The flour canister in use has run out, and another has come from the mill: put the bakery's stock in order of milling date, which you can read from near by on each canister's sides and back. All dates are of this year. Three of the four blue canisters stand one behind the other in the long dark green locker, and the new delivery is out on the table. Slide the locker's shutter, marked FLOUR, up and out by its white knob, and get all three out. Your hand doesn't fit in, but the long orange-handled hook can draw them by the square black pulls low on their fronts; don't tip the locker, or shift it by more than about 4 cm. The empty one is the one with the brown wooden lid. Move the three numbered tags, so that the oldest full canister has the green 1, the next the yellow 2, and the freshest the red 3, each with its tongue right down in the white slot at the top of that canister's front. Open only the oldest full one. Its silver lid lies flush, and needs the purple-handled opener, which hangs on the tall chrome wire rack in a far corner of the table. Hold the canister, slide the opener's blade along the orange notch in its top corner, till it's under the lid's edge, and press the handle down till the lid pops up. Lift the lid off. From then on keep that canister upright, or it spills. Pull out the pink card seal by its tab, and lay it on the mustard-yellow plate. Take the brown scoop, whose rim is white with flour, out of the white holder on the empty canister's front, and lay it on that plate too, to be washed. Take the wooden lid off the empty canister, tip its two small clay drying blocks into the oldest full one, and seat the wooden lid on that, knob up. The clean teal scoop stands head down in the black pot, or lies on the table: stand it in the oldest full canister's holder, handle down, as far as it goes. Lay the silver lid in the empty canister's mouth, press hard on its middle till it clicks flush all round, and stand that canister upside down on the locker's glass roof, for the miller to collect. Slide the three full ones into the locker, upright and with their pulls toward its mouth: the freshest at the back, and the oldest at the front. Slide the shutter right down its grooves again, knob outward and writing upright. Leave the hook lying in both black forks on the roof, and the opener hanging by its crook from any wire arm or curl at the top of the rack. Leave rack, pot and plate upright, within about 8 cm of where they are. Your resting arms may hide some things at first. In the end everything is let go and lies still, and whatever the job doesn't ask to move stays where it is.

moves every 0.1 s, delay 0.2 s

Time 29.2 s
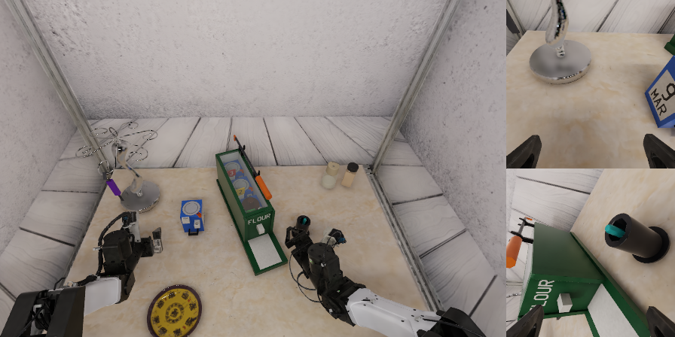C546 R532688354473532591539590479094 L416697367491546589599500510094

R470486493504505531500
R479499492502501511500
R491503495
R499504498
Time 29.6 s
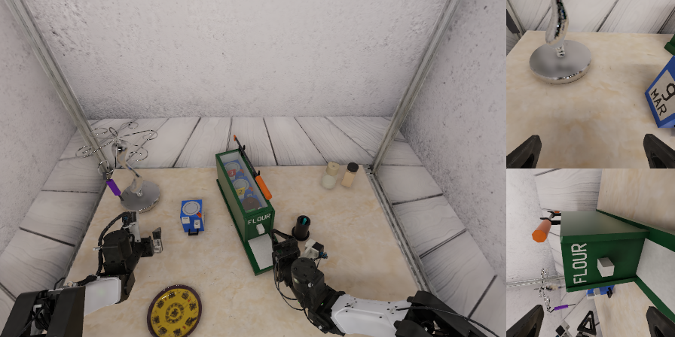C546 R517685349464521591505598480094 L416697367491546589599500510094

R503502500
R503502501
R503503500
R503503500
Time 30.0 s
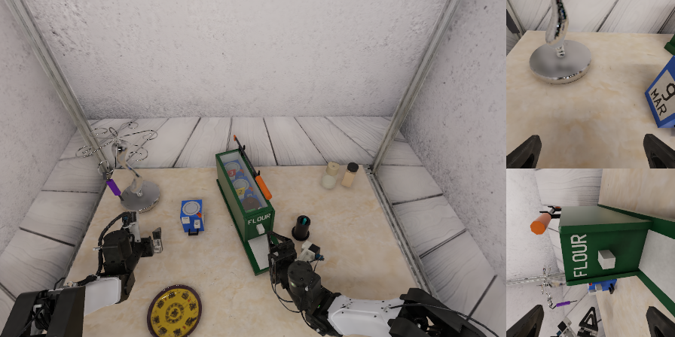C546 R516685348463520591505598480094 L416697367491546589599500510094

R503503500
R502502500
R501502499
hold
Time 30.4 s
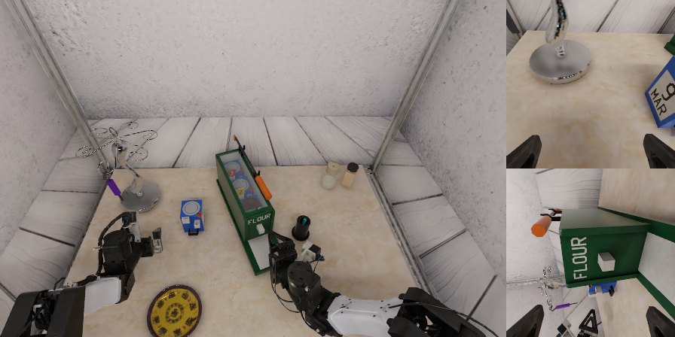C546 R517686349465520592505598480094 L416697367491546589599500510094

hold
hold
hold
hold
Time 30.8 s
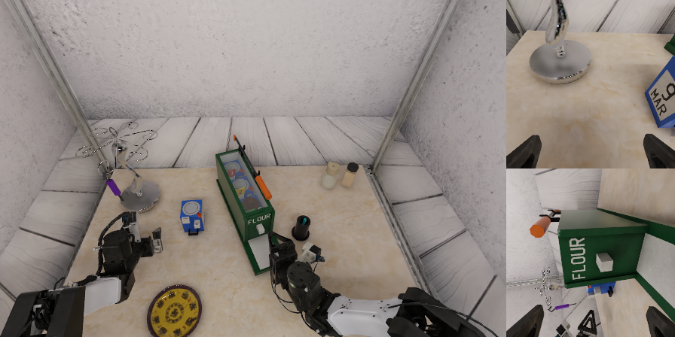C546 R517686349466521592506598480094 L416697367491546589599500510094

R497501505502499501460
R495502511505499502460
R490500521510498505472
R485493529516497509493
R485492532516497509500
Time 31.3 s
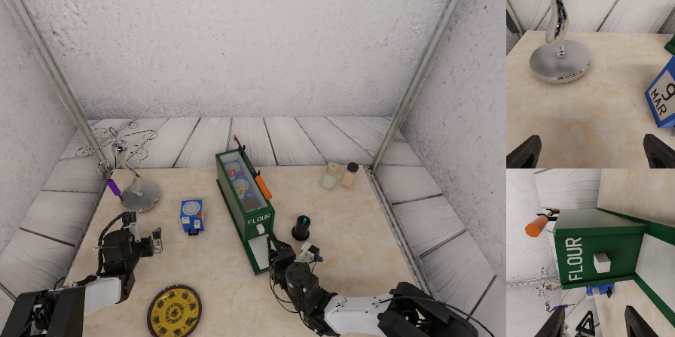C546 R515690350465520592507598481052 L416697367491546589599500510094

R484490532514497509500
R486489527510497507500
R489494523505498504500
R490496520503498502500
